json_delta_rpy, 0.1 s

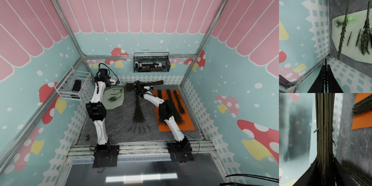R 579 -46 182, 86 -41 -32, -39 -10 -92, 37. L 573 329 240, 68 8 -73, -73 6 -68, 6. Camera -126 55 884, 65 -4 -76, -5 -100 2

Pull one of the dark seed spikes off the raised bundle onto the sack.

{"right": {"grip": 0.00}, "left": {"position": {"x": -0.4, "y": 0.2, "z": -0.7}, "rotation": {"roll": 0.0, "pitch": 0.3, "yaw": 0.2}, "grip": 0.00}}
